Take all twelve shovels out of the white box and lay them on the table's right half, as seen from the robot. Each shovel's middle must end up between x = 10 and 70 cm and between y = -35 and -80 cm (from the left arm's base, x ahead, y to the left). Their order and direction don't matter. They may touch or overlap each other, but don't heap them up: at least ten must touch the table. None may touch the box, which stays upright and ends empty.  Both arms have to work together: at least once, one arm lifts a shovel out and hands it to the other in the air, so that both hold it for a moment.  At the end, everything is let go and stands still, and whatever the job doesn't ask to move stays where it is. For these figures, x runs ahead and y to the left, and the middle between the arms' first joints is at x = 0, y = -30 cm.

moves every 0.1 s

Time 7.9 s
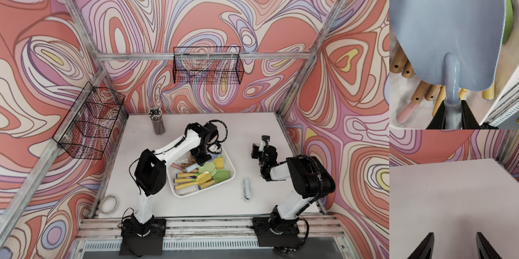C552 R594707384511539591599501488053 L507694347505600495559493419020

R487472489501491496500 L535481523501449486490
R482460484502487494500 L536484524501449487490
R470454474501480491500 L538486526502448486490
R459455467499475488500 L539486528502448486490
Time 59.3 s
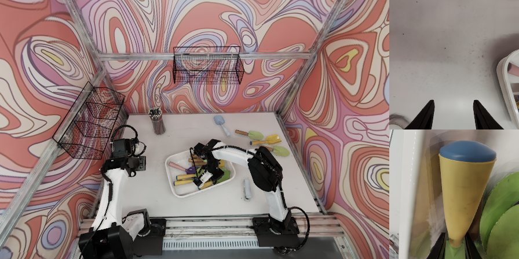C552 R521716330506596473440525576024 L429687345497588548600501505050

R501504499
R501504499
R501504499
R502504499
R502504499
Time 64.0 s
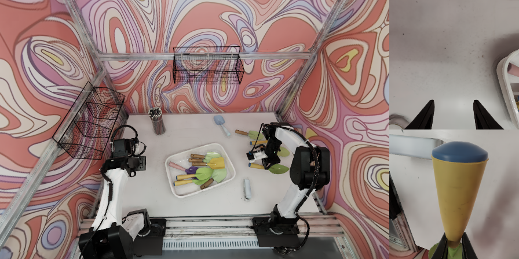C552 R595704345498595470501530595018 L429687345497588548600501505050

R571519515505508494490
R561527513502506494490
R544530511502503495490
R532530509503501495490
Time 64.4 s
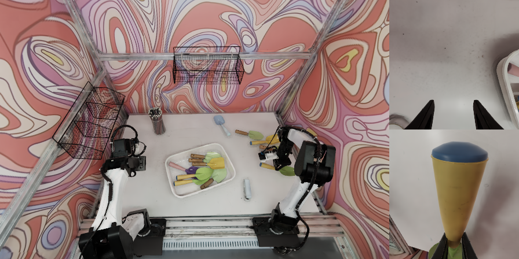C552 R611714348498596471512529595018 L429687345497588548600501505050

R520523507503500496490
R515516507503499496490
R514507507503499496490
R513501505502499497490
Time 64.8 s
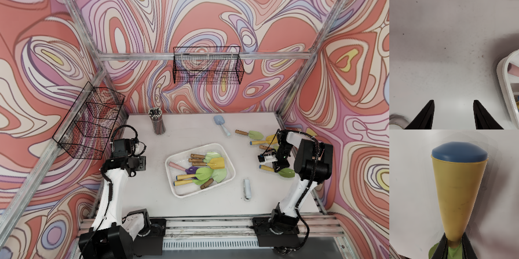C552 R612721349499596472512528595018 L429687345497588548600501505050

R512497503502499497490
R511495501501499497490
R511495500
R510494500
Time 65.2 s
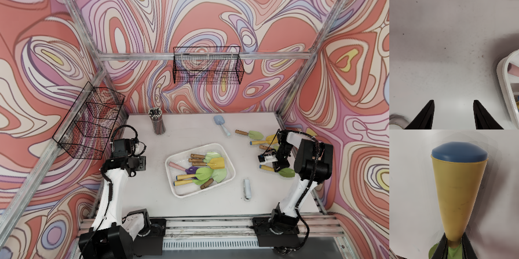C552 R613721349499596473512527596018 L429687345497588548600501505050

R509494501
R506495501
R503495502
R502495503
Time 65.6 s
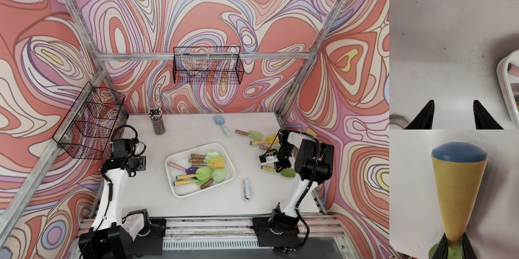C552 R615721349501596473512527596018 L429687345497588548600501505050

R501495502
R500496501
R499498499
R499498499
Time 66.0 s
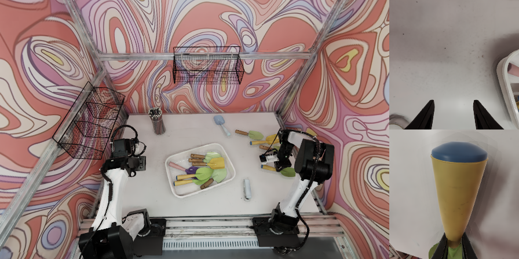C552 R615721349501596473512527596018 L429687345497588548600501505050

hold
hold
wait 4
R500498501501501500514
R500498501500501500514
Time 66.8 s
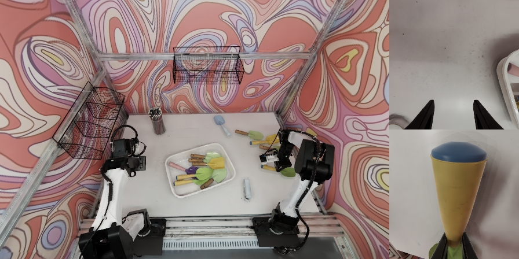C552 R615720349501596473512527596024 L429687345497588548600501505050

R500490500500501500512
R499482499
R496464497501499501500
R493450495
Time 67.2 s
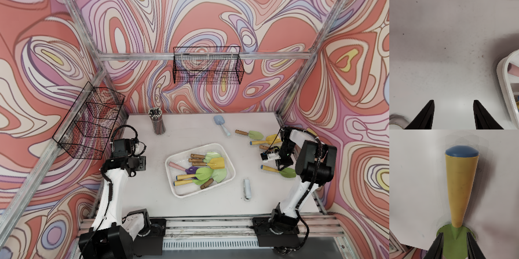C552 R615713350502597475512525596030 L429687345497588548600501505050

R475441491501497502500
R458439488501495504500
R433457484500494505500
R417474484500495506500
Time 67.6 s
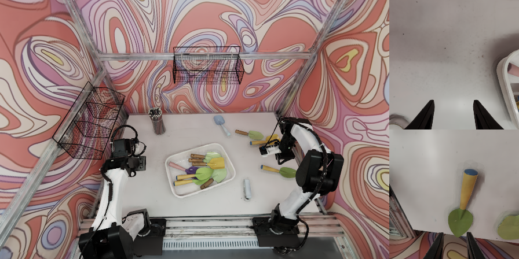C552 R604694349504598482505518598030 L429687345497588548600501505050

R409492485499497507500
R409504486499499507500
R410509488499501506500
R411510490501501506500
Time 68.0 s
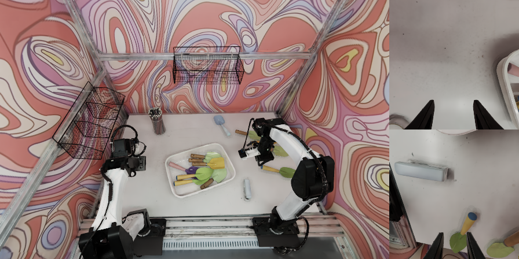C552 R576691345503599483494517598030 L429687345497588548600501505050

R410509494503502506500
R409509497504502506500
R407509500504502507500
R405511503504502507500
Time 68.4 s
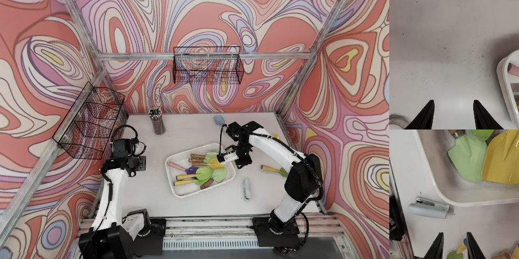C552 R549691342500599489487511599030 L429687345497588548600501505050

R405512502504502507500
R404512501504501506500
R404512499503501506500
R404513498503500506500
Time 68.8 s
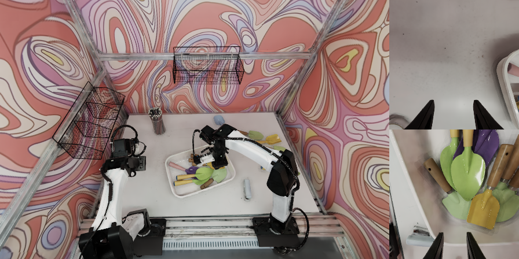C552 R520691341496600495482505598030 L429687345497588548600501505050

R413518497502500505500
R421521495501500504500
R438526494500500502500
R448529495500500501500
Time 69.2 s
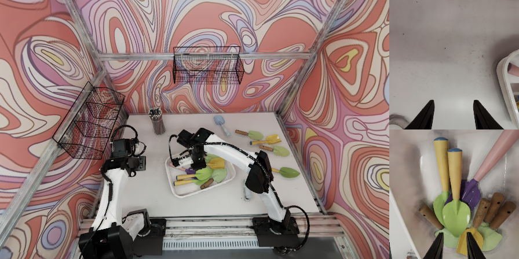C552 R497694341491600498479500598030 L429687345497588548600501505050

R464529495
R472528497
R482523498
R487518500
